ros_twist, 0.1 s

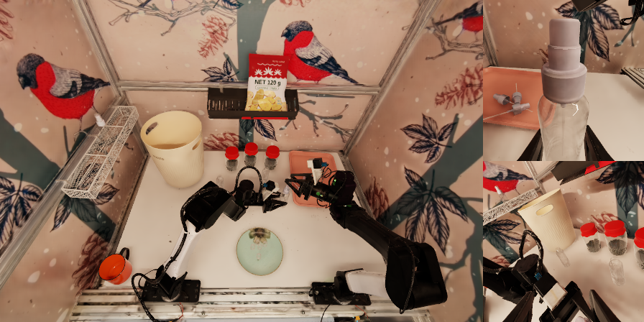R 338 -126 256, 54 83 -13, 74 -54 -40, 53. L 336 -118 110, 7 -100 -7, -100 -7 3, 36. Camera -153 78 916, 66 -1 -75, 1 -100 3

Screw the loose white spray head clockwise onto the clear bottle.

right_twist: {linear: {x: 0.005, y: 0.001, z: -0.051}, angular: {x: -0.34, y: 0.43, z: -0.17}}
right_gripper: {position: 0.054}
left_twist: {linear: {x: -0.002, y: -0.001, z: -0.119}, angular: {x: -0.02, y: -0.03, z: 0.00}}
left_gripper: {position: 0.014}
